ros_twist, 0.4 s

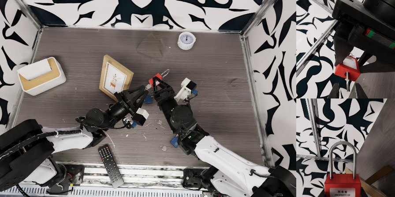R 331 -79 214, 90 42 -9, -1 -19 -98, 38. L 298 -30 207, 65 -75 16, -33 -46 -83, 23. Camera 66 -47 777, 34 0 -94, 3 -100 1

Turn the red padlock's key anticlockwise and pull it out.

right_twist: {linear: {x: 0.000, y: 0.000, z: 0.000}, angular: {x: 0.00, y: 0.00, z: 0.00}}
right_gripper: {position: 0.000}
left_twist: {linear: {x: 0.017, y: -0.019, z: 0.003}, angular: {x: 0.00, y: 0.00, z: 0.00}}
left_gripper: {position: 0.022}
